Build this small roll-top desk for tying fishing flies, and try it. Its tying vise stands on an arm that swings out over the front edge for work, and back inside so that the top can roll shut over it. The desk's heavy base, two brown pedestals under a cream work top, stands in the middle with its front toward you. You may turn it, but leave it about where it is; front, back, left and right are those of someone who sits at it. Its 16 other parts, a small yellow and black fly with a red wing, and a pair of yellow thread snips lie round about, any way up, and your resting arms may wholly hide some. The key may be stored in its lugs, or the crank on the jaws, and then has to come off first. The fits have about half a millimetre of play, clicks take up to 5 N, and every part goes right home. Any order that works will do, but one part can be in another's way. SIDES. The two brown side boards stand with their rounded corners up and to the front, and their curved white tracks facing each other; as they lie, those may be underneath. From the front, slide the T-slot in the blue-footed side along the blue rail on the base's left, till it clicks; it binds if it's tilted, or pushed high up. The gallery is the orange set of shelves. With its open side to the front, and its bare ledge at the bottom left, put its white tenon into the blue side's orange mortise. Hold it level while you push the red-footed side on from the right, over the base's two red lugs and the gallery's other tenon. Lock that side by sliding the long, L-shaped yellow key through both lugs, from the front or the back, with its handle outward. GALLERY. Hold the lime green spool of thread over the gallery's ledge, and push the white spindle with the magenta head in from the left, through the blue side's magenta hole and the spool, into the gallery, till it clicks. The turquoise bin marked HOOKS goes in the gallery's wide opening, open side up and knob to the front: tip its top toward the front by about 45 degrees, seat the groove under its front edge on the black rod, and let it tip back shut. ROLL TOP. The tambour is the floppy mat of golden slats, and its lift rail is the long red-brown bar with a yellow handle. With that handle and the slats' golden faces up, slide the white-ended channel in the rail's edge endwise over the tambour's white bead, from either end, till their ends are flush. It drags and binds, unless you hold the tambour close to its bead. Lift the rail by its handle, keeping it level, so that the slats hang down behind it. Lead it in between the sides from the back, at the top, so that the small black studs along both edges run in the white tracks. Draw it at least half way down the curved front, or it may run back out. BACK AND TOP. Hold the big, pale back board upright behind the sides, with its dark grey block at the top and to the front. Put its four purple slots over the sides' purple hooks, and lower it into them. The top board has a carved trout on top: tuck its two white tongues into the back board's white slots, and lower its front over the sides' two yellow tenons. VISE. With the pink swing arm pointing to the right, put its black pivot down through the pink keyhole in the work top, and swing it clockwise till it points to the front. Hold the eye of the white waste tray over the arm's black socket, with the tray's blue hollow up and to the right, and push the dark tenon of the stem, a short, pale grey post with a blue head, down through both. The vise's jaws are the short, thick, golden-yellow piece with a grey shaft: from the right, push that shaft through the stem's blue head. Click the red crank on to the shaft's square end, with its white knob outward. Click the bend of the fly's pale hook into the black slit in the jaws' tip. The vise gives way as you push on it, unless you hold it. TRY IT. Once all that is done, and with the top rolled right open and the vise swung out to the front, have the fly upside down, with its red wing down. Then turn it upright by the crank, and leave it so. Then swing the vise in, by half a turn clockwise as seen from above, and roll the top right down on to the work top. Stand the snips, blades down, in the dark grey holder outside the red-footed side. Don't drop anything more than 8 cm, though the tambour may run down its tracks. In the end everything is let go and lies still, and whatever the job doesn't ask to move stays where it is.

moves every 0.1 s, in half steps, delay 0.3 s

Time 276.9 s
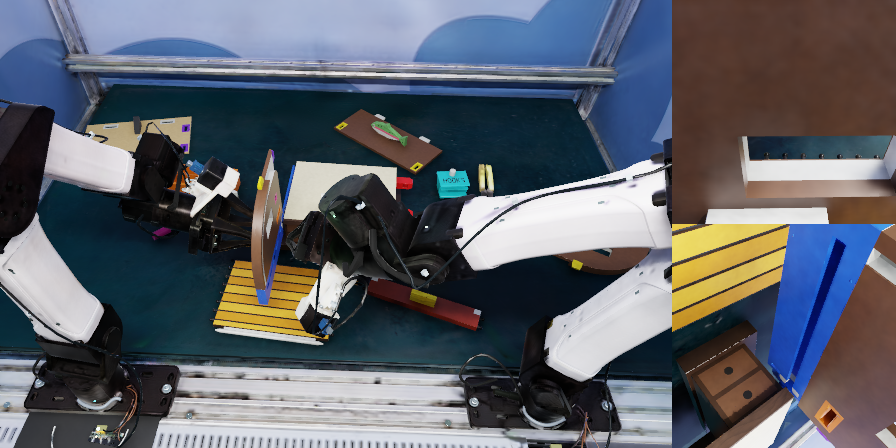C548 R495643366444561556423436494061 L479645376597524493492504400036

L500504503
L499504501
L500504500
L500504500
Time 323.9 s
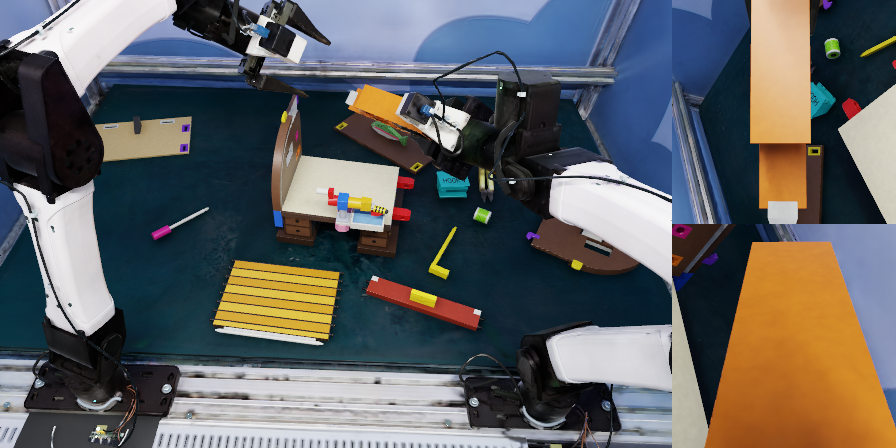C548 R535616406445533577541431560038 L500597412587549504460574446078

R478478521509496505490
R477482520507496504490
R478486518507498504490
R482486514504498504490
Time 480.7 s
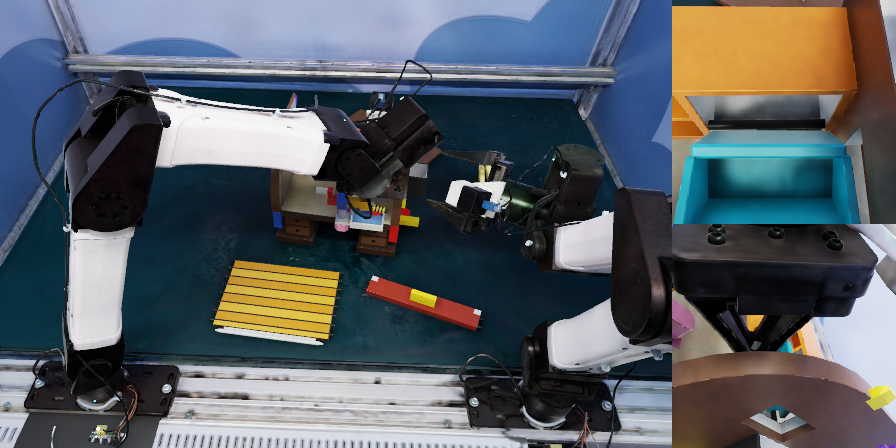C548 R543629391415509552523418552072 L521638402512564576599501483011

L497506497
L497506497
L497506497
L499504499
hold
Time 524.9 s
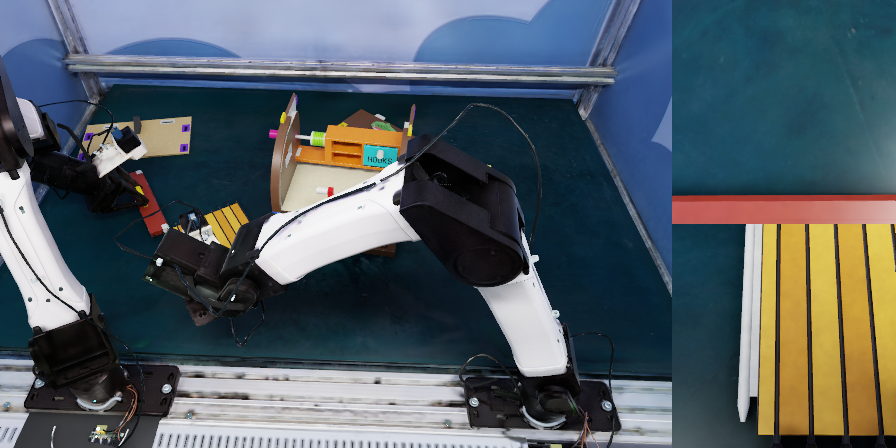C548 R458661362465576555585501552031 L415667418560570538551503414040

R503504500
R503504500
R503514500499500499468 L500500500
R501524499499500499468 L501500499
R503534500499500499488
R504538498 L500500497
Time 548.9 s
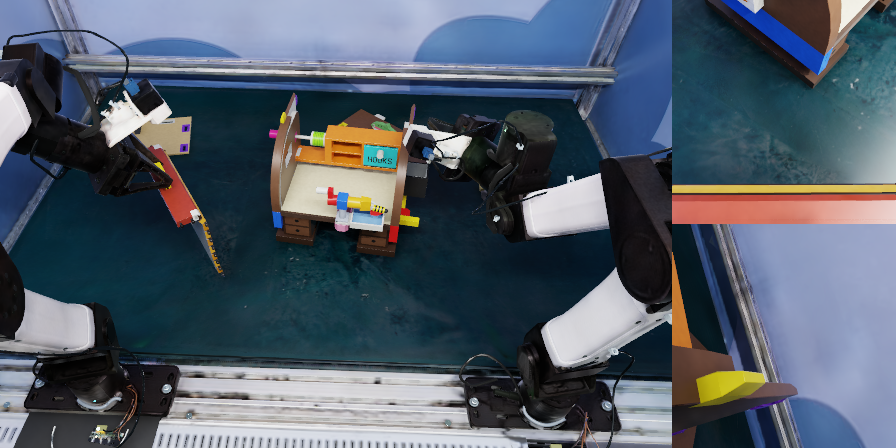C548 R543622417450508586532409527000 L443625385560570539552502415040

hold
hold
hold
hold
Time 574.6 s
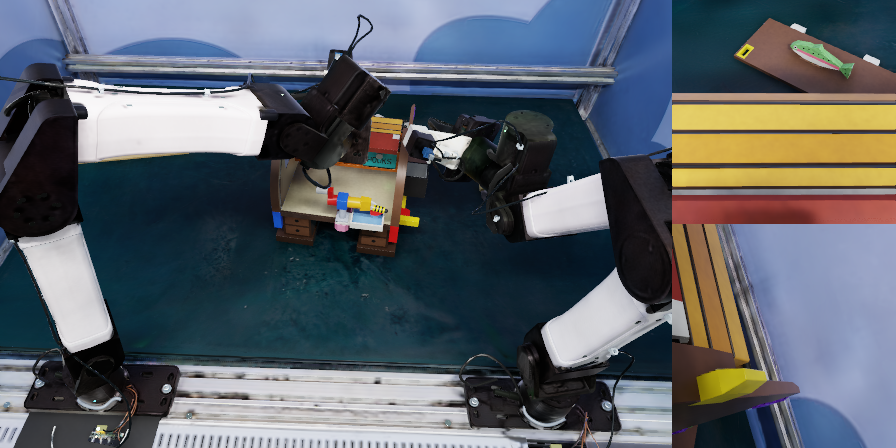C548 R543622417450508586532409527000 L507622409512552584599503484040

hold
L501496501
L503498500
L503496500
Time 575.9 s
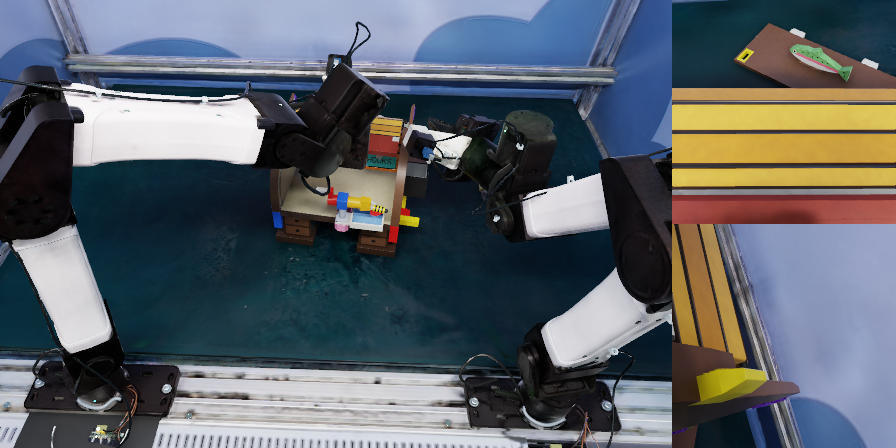C548 R543622417450508586532409527000 L507623408513550586599503484040

L501498501501500499509
hold
hold
hold
hold
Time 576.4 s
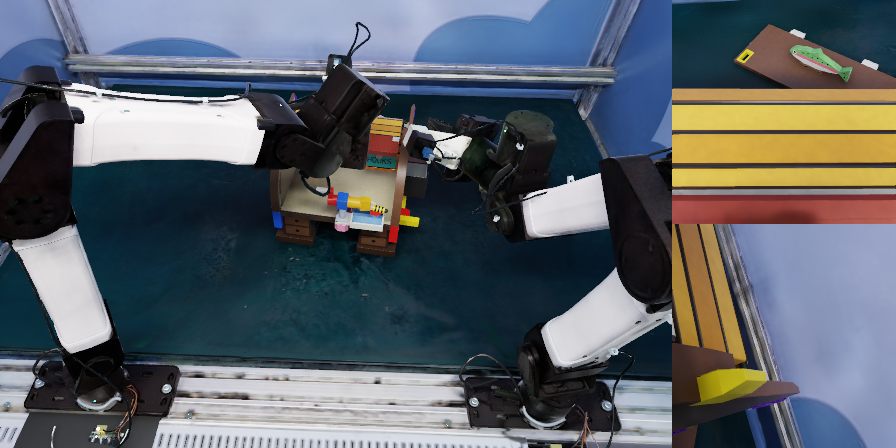C548 R543622417450508586532409527000 L507623408513550586599503484040

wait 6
L500502492
L499504483
L497508476
L497512470
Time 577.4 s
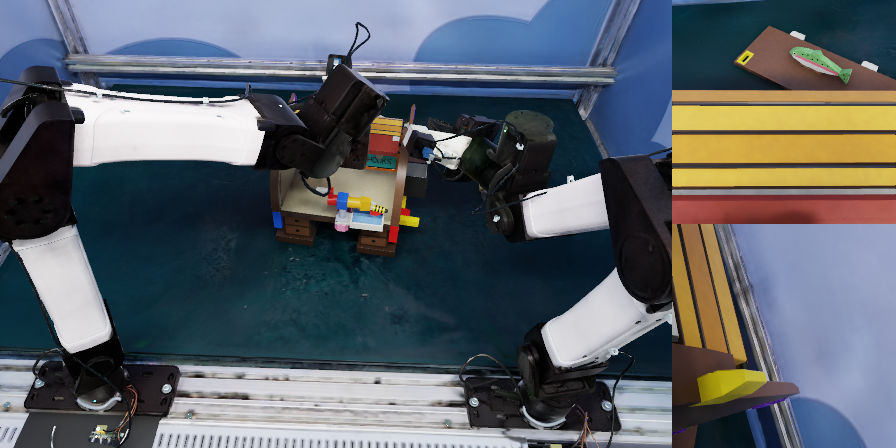C548 R543622417450508586532409527000 L507623408513549586599503484040

L496514469
L495516466
L494518468
L494520468
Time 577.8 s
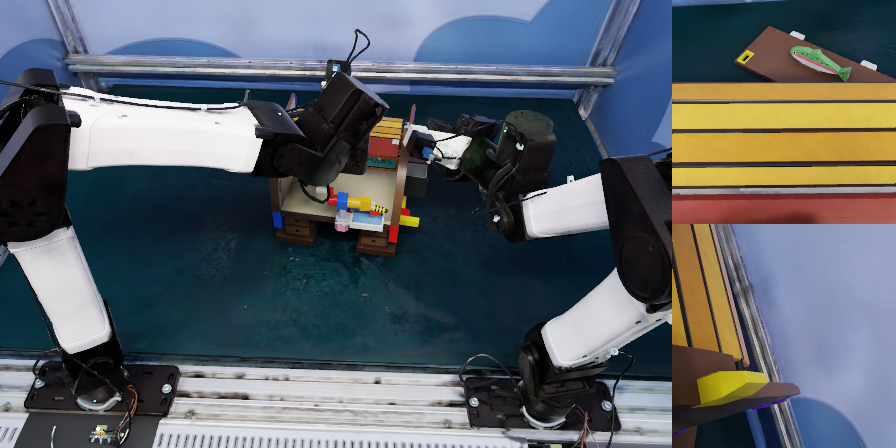C548 R543622417450508586532409527000 L506623406513548587599503484040

L494522468
L494522471
L494522473494498500500
L496522475493498499500
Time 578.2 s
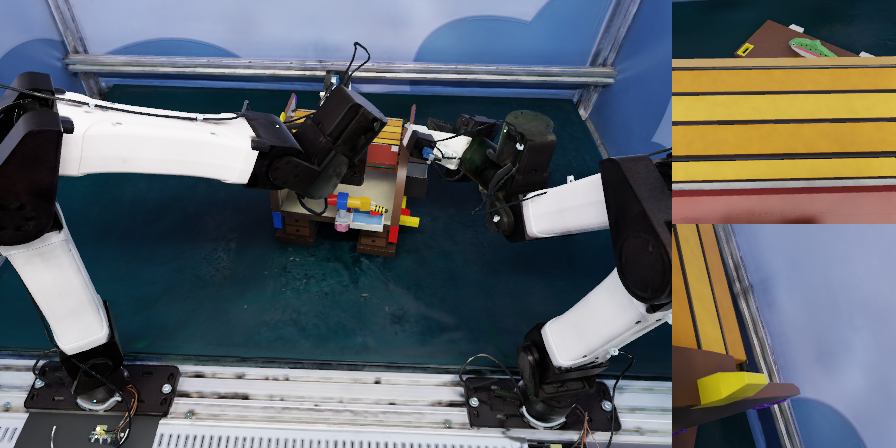C548 R543622417450508586532409527000 L506625402513547587599503484040

L495522476494498500500
L495524476494498500500
L495522479494500500500
L495520482493500502500
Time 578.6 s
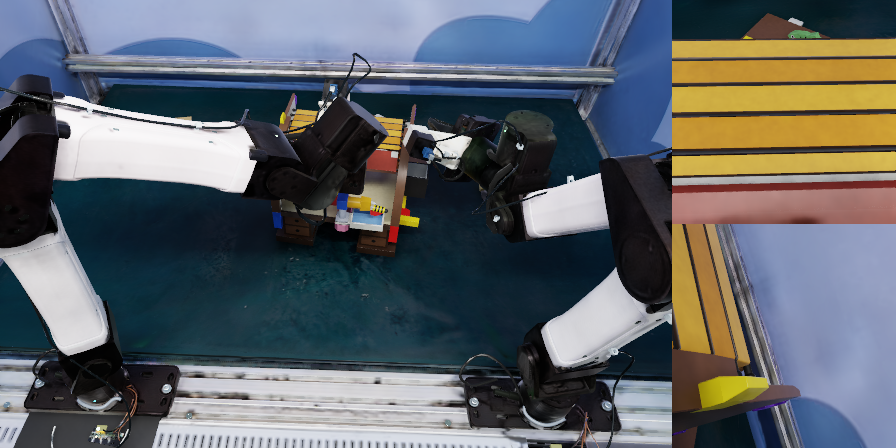C548 R543622417450508586532409527000 L506626400513547587599503484040

L495518485493500502500
L496516486493500502500
L496518486494500503500
L496518486493500505500
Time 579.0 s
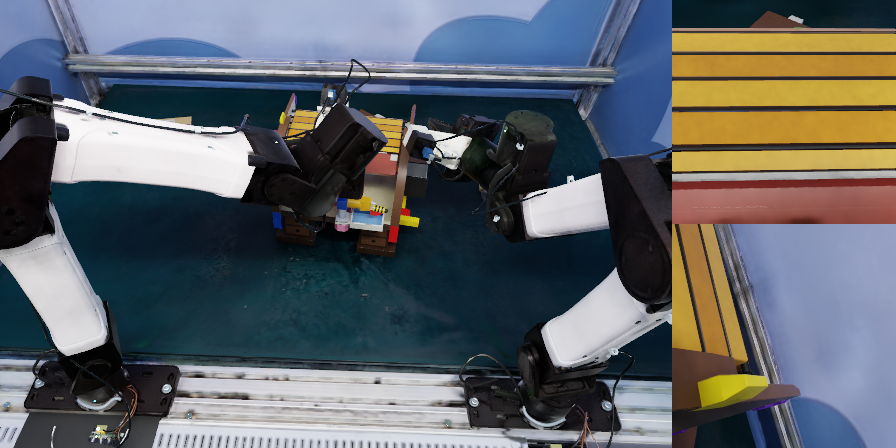C548 R543622417450508586532409527000 L505627399513546588599502484040

L495516488493500505500
L495514490494500503500
L495512493496500504500
L497510494
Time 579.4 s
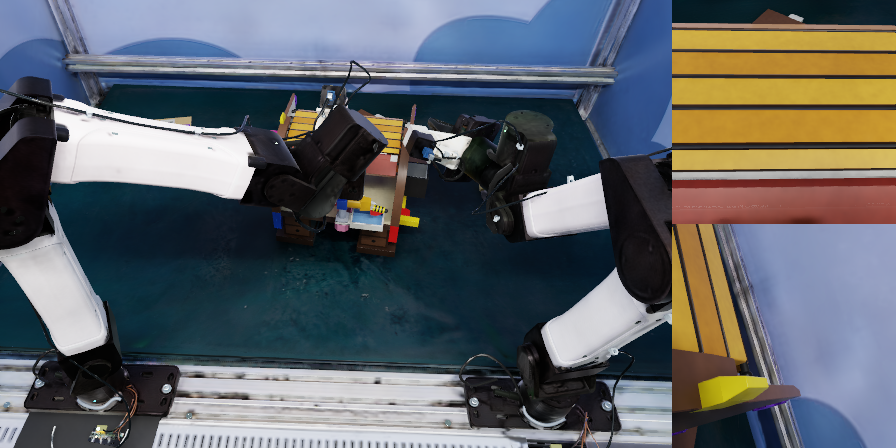C548 R543622417450508586532409527000 L505627398513547587599501485040

L497508497
L497504500
L499504501
hold
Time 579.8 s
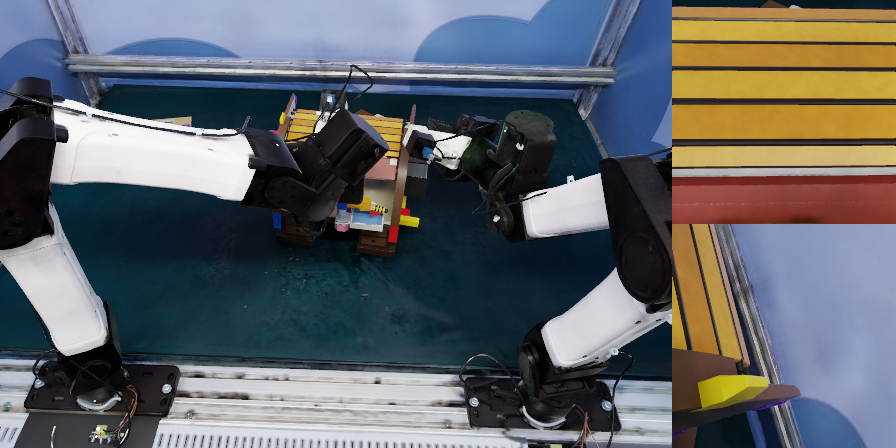C548 R543622417450508586532409527000 L505629397512548587599501485040

hold
hold
hold
hold
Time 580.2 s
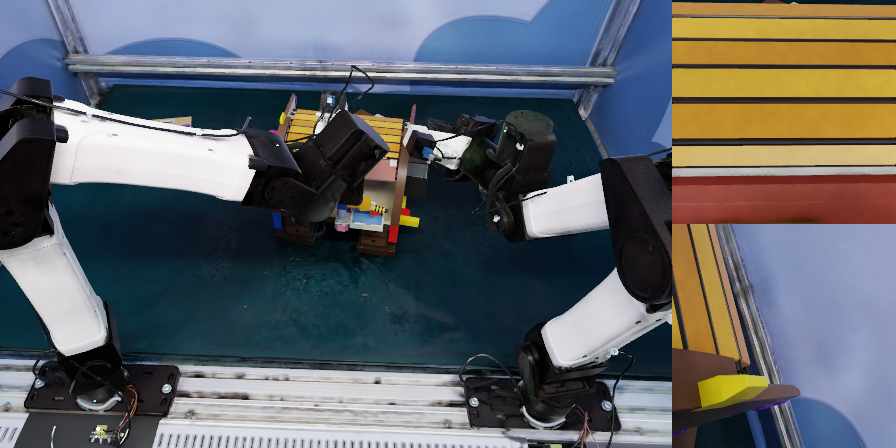C548 R543622417450508586532409527000 L505629397512549587599502485040

hold
hold
hold
L499502501499502501514
L500502503499502501510
L500502503500500500505
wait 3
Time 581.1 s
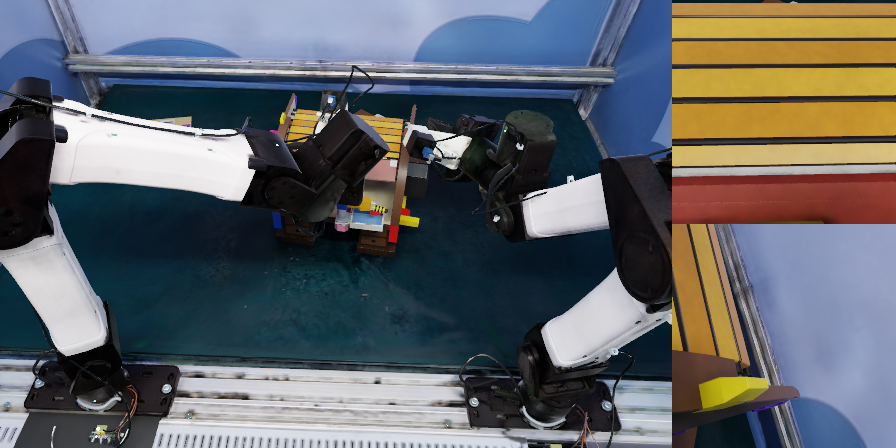C548 R543622417450508586532409527000 L505629396513549586599502484051

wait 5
L497488476
L493474454
L475470432
L459464423499496501500
L452474446500492503500
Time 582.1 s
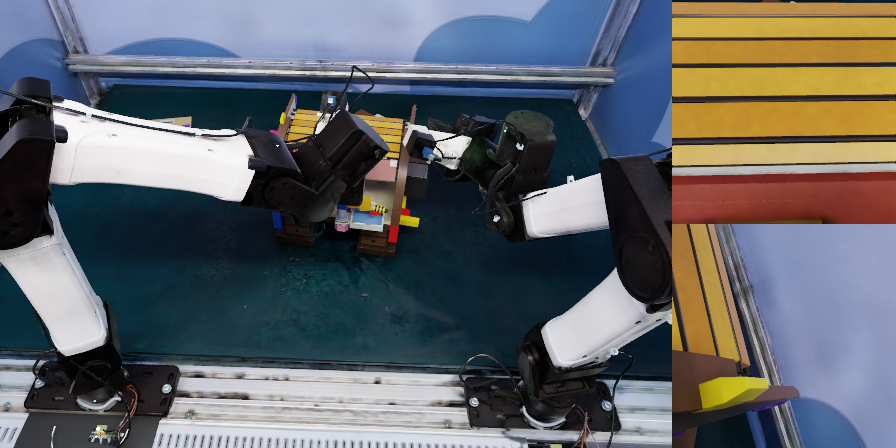C548 R543622417450508586532409527000 L505629395513549586599502484051

L429494474497488506500
L409512493493486507500
L395518497493486507500
L422506503494488503500
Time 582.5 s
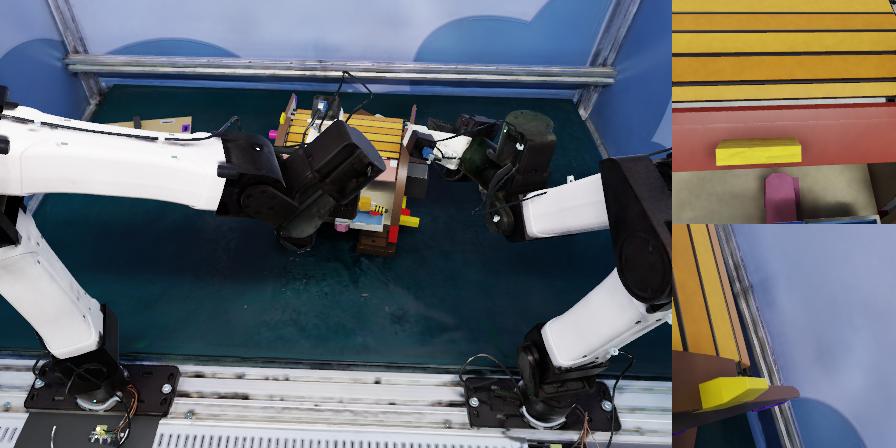C548 R543622417450508586532409527000 L503623384517550585598499480051

L430508512493490502500
L430516523492492503500
L415526531488492505500
L440516524492496503500
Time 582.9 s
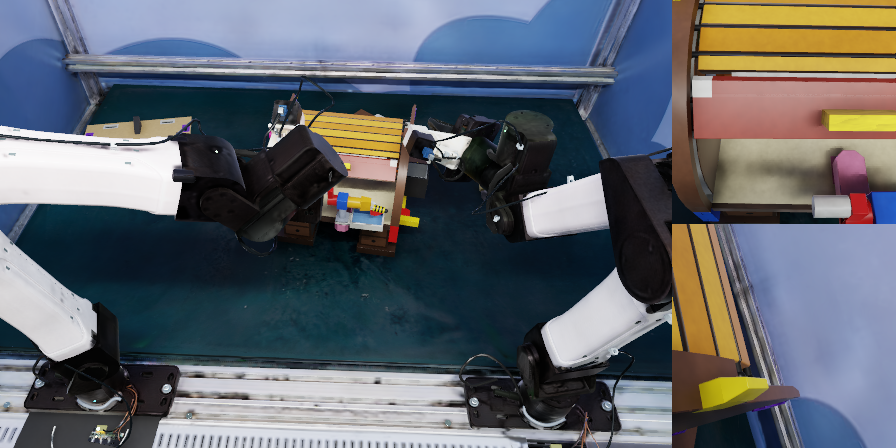C548 R543622417450508586532409527000 L490625383512552585599500486051

L450510525493498502500
L451514531492500503500
L433520542489498503500
L451512531493500502500
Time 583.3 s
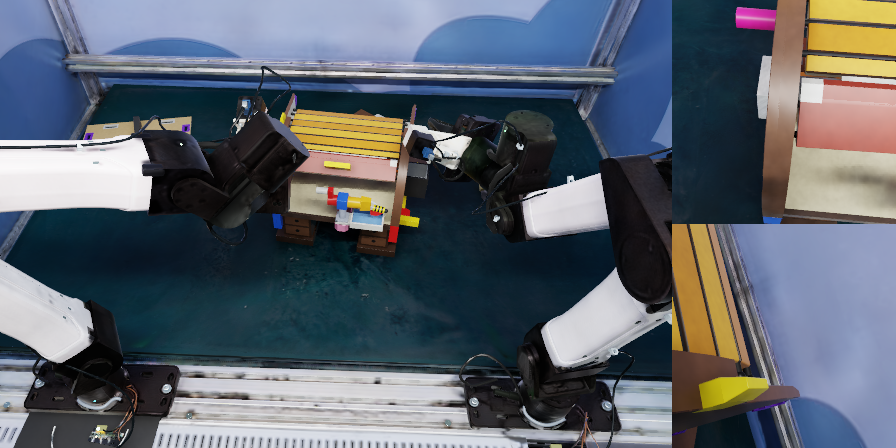C548 R543622417450508586532409527000 L478628388506556583600500492051

L458510529493504502500
L456512533493504502500
L441516544490500502500
L458512532493502502500
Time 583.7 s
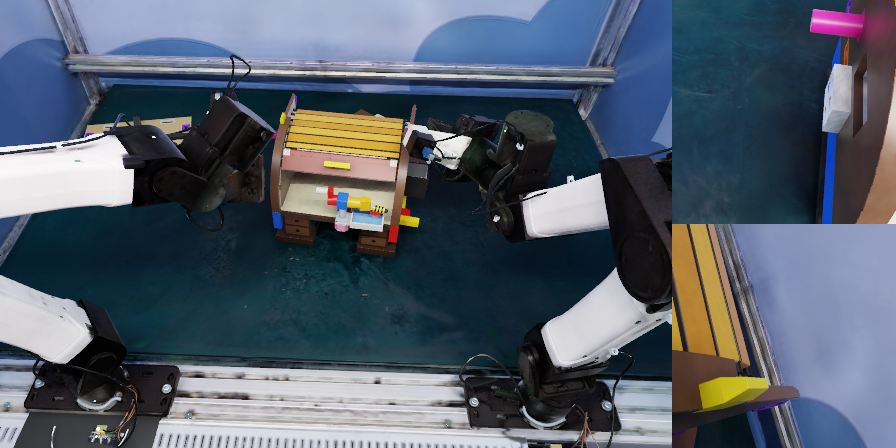C548 R543622417450508586532409527000 L468631394502560580600500497051

L463510532494506500500
L458512535494506500500
L440514546493502499500
L461508535
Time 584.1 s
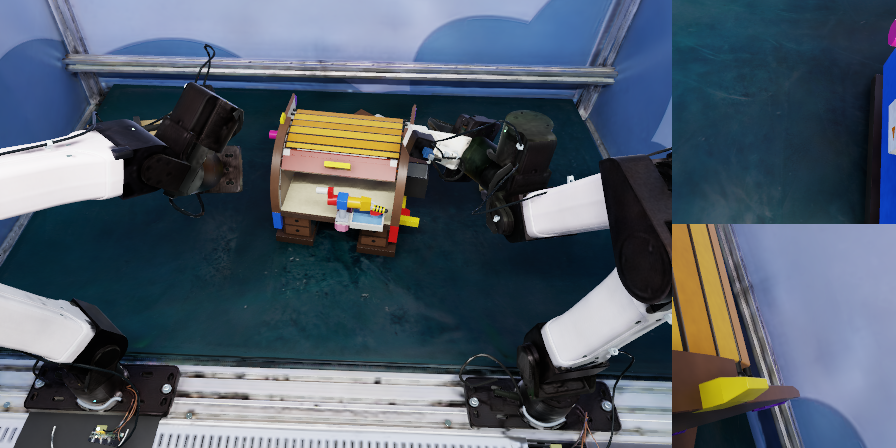C548 R543622417450508586532409527000 L458634400500564577600501499051

L466510534494506500500
L462516539492506500500
L443522548490502502500
L459514539494502500500
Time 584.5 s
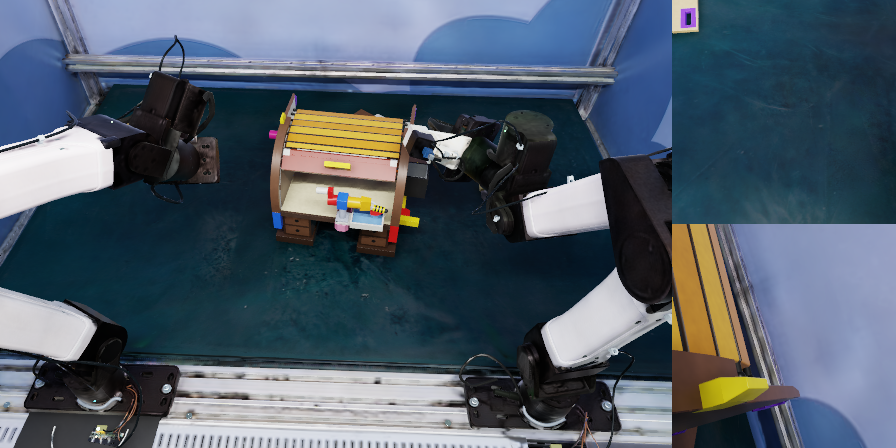C548 R543622417450508586532409527000 L448635405497566575600501503051

L465504541496506499500
L461500549497506497500
L444502559496502499500
L460494550
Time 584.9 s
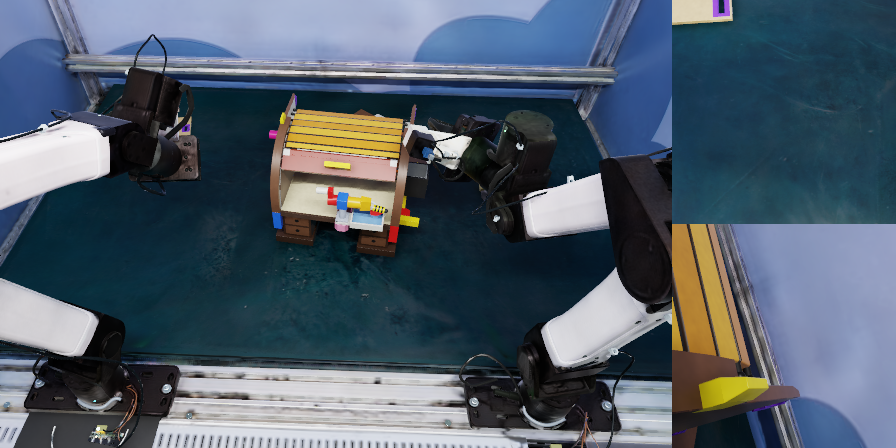C548 R543622417450508586532409527000 L439640410495571570600502505051

L464492551501506499500
L459492554501504499500
L440498564499500499500
L457496550
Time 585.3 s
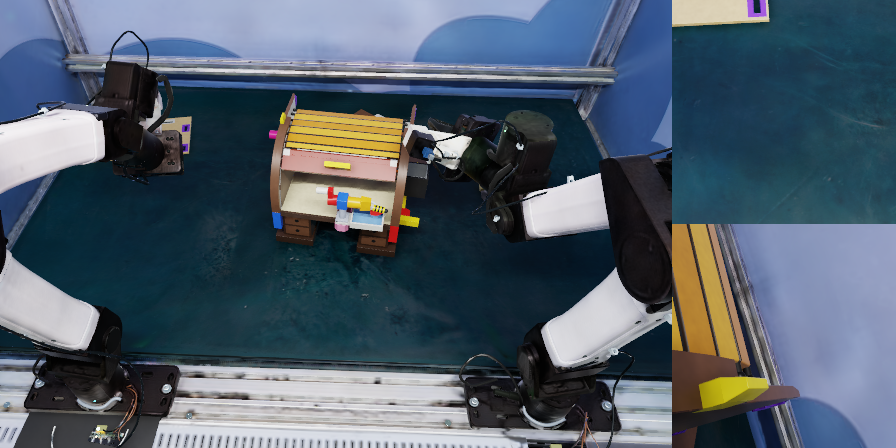C548 R543622417450508586532409527000 L430643415494574566600502508051

L459496552500504500500
L453498555497504500500
L435502566497500500500
L453502549
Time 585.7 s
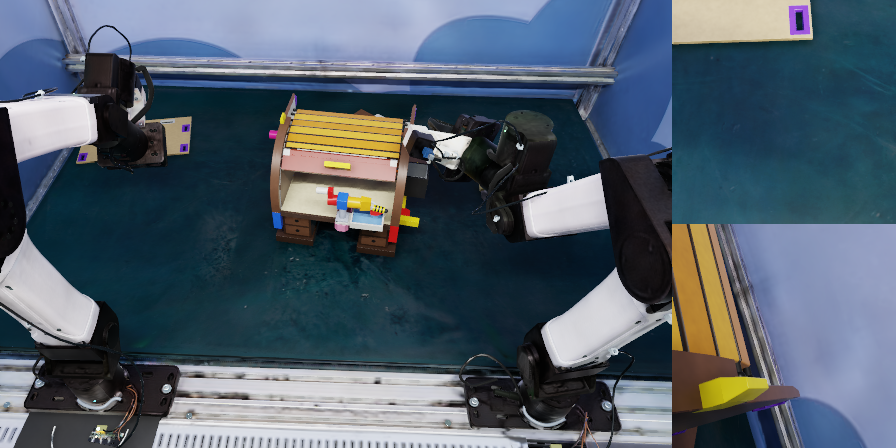C548 R543622417450508586532409527000 L421645421492577564599502510051

L457504547496502499500
L456504555494502500500
L440504570494498500500
L454508548
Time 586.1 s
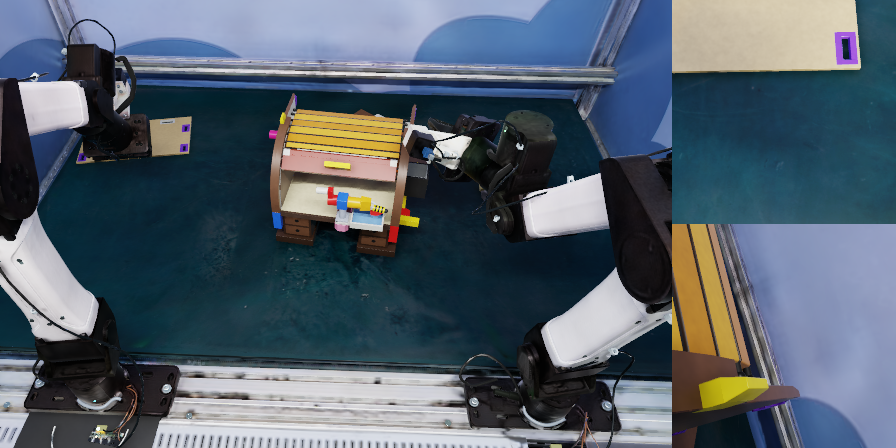C548 R543622417450508586532409527000 L412647428491578561599502512051

L464510543493500499500
L472510542493502499500
L467508551493500499500
L468510544493500499500
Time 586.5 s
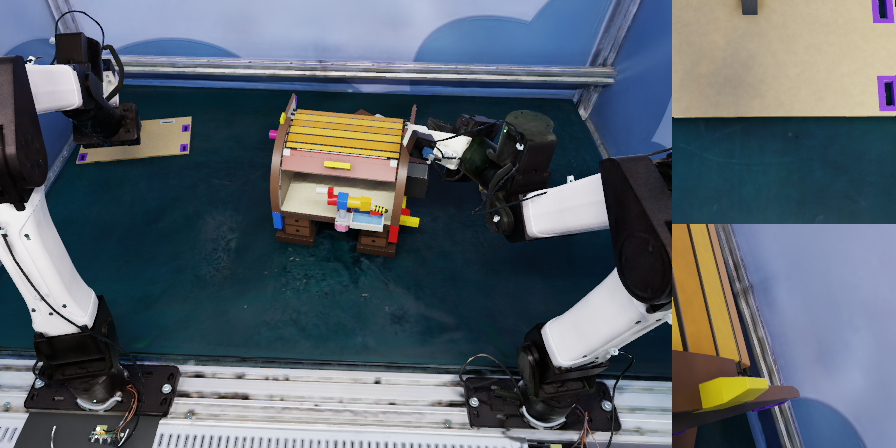C548 R543622417450508586532409527000 L404648436489579560599503515051

L476510532493500499500
L486508528494500497500
L491508525
L494508524
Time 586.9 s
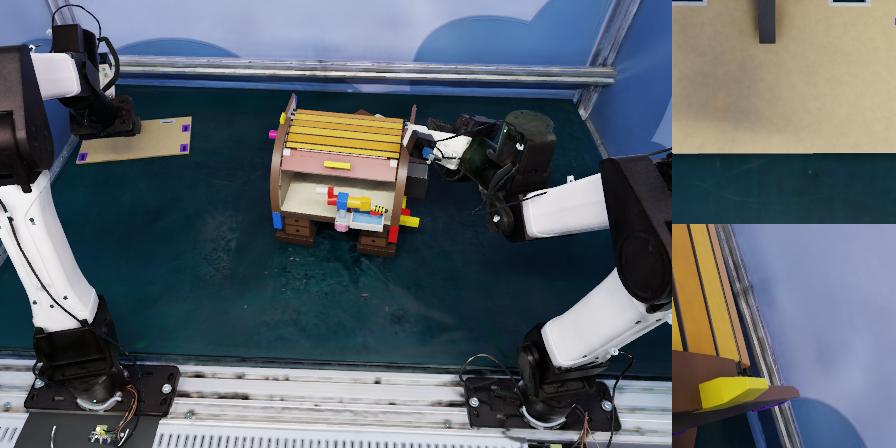C548 R543622417450508586532409527000 L399649443488581558599504515051

L495508523
L495508523
L497506524
L498506523
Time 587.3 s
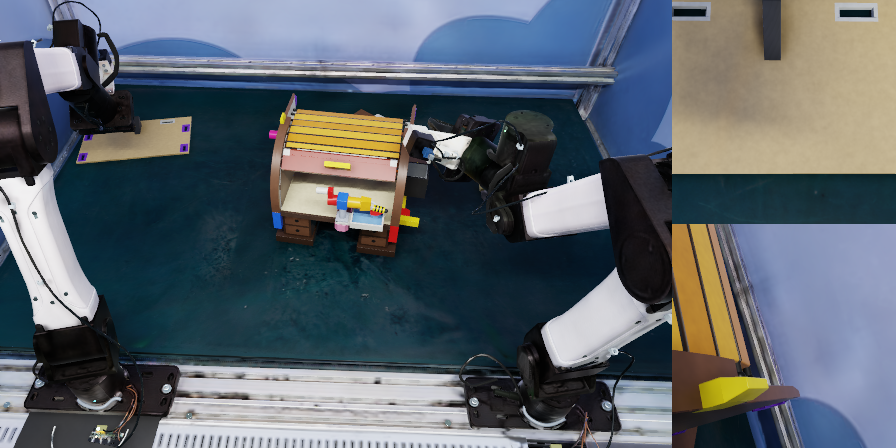C548 R543622417450508586532409527000 L398649446488581557599504516051

L498506517
L499508510
L500508508
L500508508
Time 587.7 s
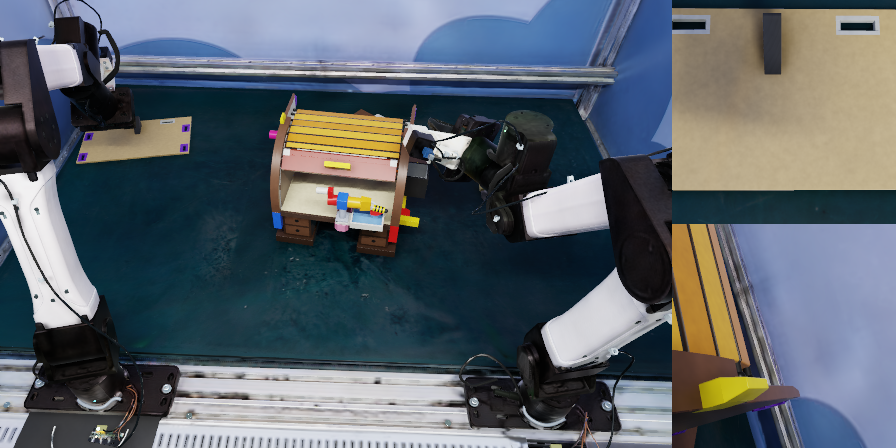C548 R543622417450508586532409527000 L398650449488581557599504516051

L500506508
L500506506
L500504503
hold
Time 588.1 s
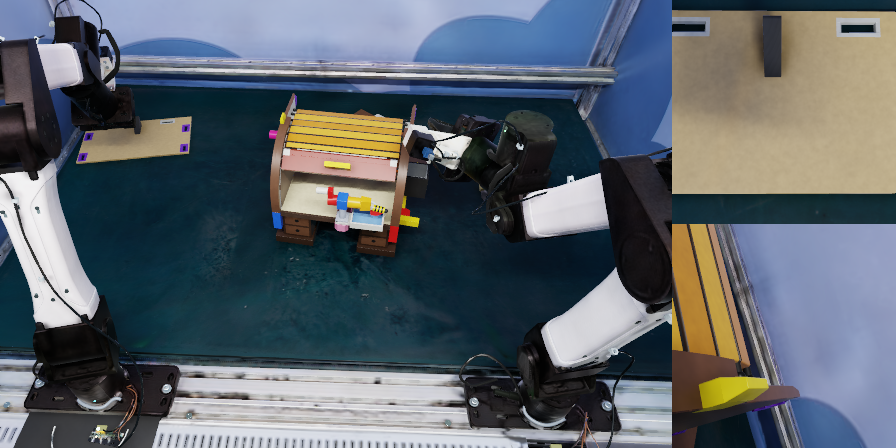C548 R543622417450508586532409527000 L398650449488582557599504515051

hold
hold
hold
hold
